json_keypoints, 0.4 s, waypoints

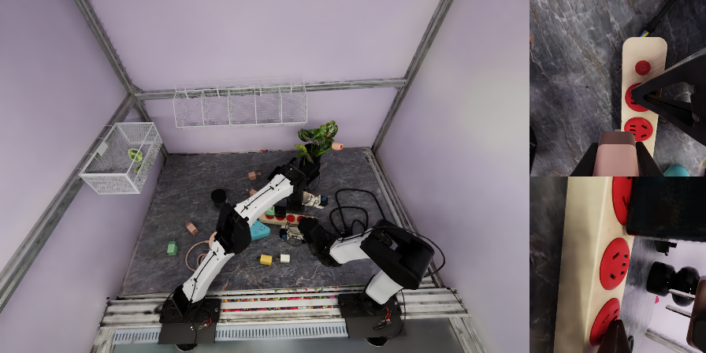R 313 -122 41, 86 10 -51, 50 6 86, 0. L 340 -93 98, 12 -15 -98, -97 19 -14, 27. Camera -111 26 876, 62 1 -78, -3 -100 -3
{"right": {"points": [210.1, -133.7, 101.9, 308.0, -122.7, 32.6, 318.0, -121.5, 49.9]}, "left": {"points": [326.5, -75.1, 216.3, 317.7, -88.7, 95.1, 363.0, -97.4, 101.7]}}

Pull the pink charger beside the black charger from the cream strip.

{"right": {"points": [206.9, -135.7, 96.3, 302.1, -125.6, 23.2, 312.7, -123.9, 40.1]}, "left": {"points": [325.1, -67.6, 227.5, 330.5, -81.3, 107.9, 349.9, -84.9, 110.9]}}
